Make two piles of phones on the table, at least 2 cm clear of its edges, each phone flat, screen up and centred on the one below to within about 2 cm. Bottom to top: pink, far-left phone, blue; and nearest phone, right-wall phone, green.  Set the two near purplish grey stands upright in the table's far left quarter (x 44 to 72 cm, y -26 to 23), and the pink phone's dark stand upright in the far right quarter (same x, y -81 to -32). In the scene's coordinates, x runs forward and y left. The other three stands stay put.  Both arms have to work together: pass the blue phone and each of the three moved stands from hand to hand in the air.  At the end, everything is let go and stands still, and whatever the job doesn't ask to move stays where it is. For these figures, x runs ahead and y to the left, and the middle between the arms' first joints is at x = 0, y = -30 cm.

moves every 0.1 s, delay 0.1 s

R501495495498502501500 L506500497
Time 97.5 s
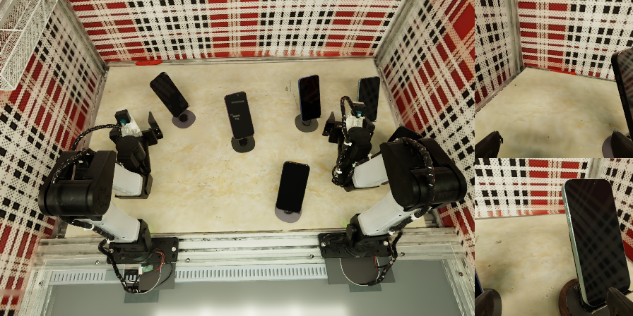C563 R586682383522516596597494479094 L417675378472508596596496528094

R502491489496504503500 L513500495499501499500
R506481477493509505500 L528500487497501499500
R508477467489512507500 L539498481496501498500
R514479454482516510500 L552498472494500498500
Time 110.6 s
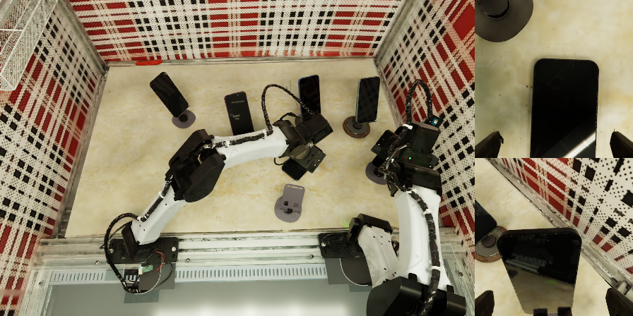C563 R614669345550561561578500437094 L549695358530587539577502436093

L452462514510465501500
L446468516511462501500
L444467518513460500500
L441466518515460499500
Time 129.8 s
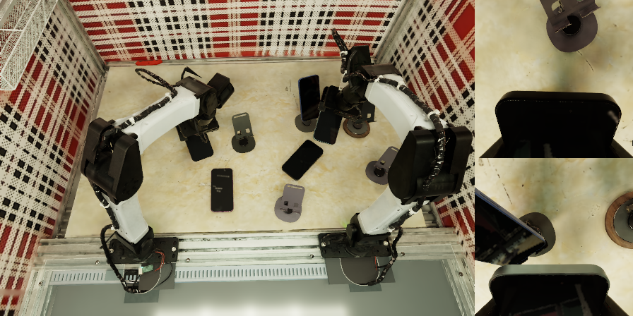C563 R569676381494594534594516471071 L464680366469591527588517544071

R475525448472534500490 L536506441482521486490
R478525451474531499490 L537508441482521486490
R486528460479525498490 L534508445484519486490
R493533468484519498490 L533508450485518487490
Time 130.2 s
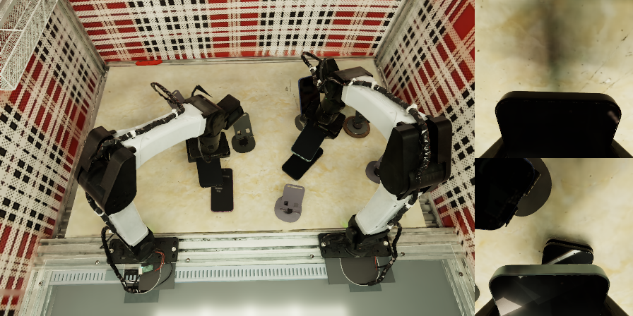C563 R557684369497599512583509445071 L475688346485598509597513520071

R502534475488513497490 L526513466491513488490
R505531482491509496490 L520519479495509490490
R505517489495505496490 L513518493500505493490
R504508492497503496490 L510513502503503494490
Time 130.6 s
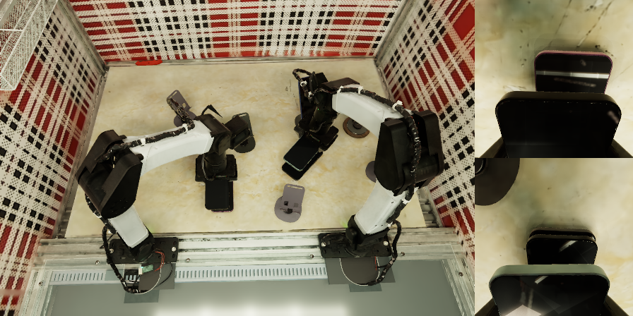C563 R556694364497600503576504435071 L481697332494600495600506505071

R505503491496502496490 L509504509505501495490
R506503489495502496490 L508499509505501497490
R507503488495502496490 L506494509504501498490
R507503488495502496490 L503494507503501500490
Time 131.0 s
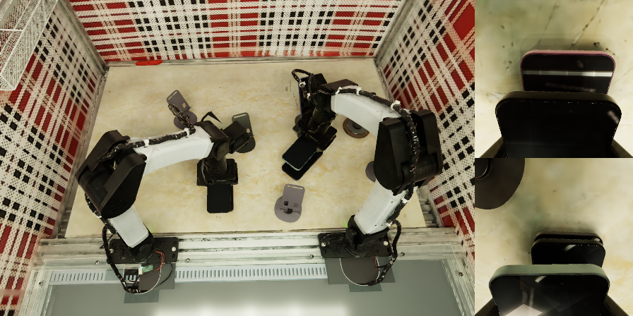C563 R555695365497600505575506434071 L483700332498600495600502504071

R507503488494501496490 L502494506503501500490
R506502489495501497490 L502494507503500500490
R505501492496500497490 L502494507503500500490
R504500495 L502494506503500500490
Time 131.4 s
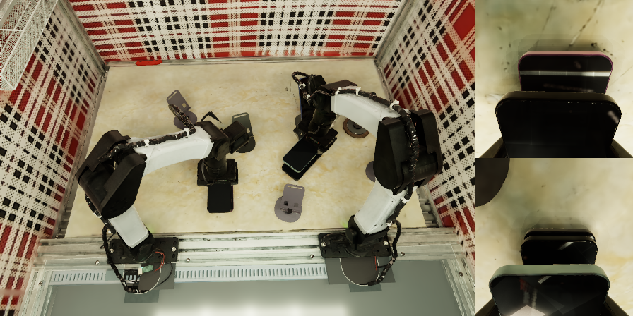C563 R556695363498600501574502433071 L483700332499600495600501504071

R502500498 L502494506503500500490
L502495505
L501496503
L500498501
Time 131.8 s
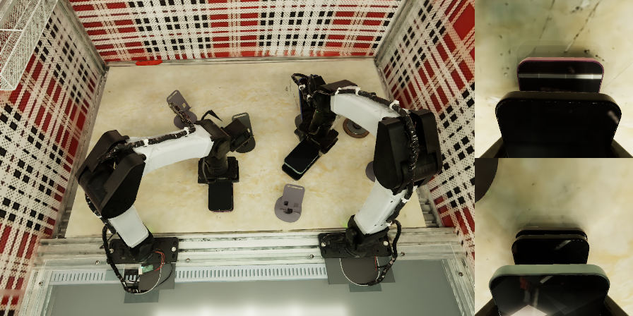C563 R557695362500600499574500433071 L484699333499600498600501504071

hold
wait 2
R499507501501501500490 L502507503499499501490
R499516501 L504514506498498501490
R499519501 L504518506
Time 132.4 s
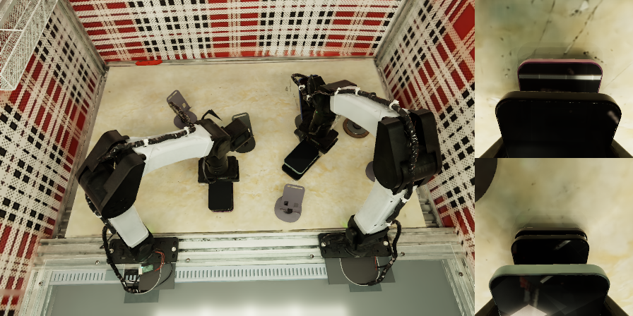C563 R557696362500600499574499433071 L484699334498600498600502504071

R499519502 L502519504
R499511504503502501490 L502512503
R499505505504501501490 L501508502
R499502505503501501490 L499507500
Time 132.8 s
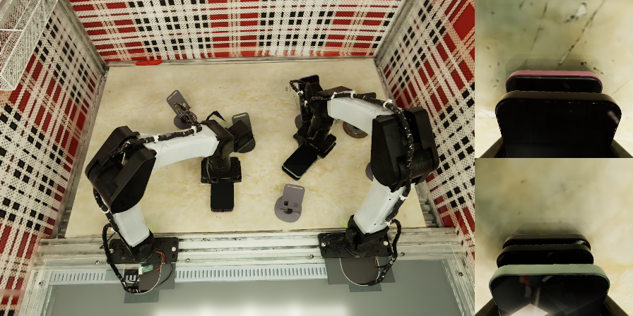C563 R557701361501600498574498432071 L485703335498600497600502504071

R499500504 L498507498
R499500504502501501523 L497507498498499501523
R499500503502501501523 L497507498498500501523
R499500503502501501521 L496506497498500501521
